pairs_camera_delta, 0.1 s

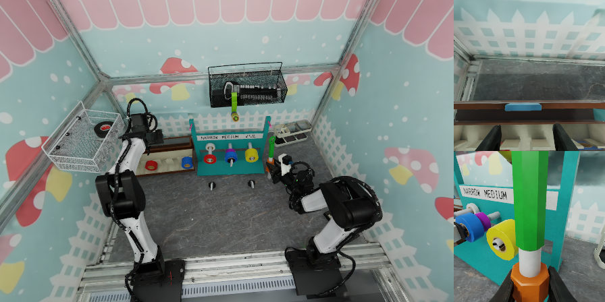R 209 56 845, -54 -63 56, 84 -41 35, 31. L -358 -72 906, -7 -11 99, 99 -11 6, 50. Camera 852, -1 -64 -77

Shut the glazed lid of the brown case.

R: position x=+11 y=-36 z=+11 rotation rx=+4.5 ry=+2.2 rz=+6.6 grip=-31 | L: position x=-5 y=-7 z=+0 rotation rx=+1.3 ry=-0.8 rz=+0.1 grip=+1
